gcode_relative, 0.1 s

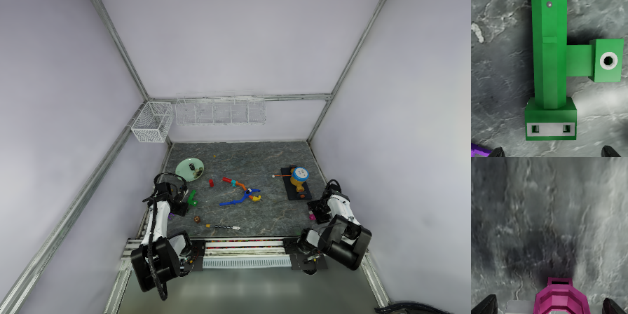R 142 -395 31, 1 -1 -100, -98 -20 0, 70. L 184 347 63, 22 -7 -97, -29 -96 0, 62. Camera -108 38 889, 62 0 -78, -2 -100 -1

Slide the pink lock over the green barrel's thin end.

T1 G91 G1 X0.0 Y0.0 Z0.0 A0.0 B0.0 C0.0 S29.1
T2 G91 G1 X3.5 Y0.2 Z-5.5 A0.0 B-0.7 C0.0 S62.4
